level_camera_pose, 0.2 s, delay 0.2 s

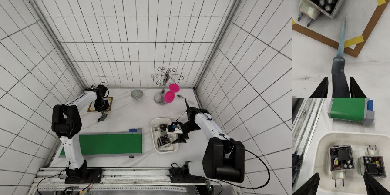R 160 674 251, -64 76 -12, -18 1 98, 78. L -347 733 486, -10 99 12, 89 4 45, 33. Camera 800, 0 76 65, 100 0 0
R540668313436576488482501598078 L413683372490599512589504545033

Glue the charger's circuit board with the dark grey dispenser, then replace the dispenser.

L431678369484594529587500549019
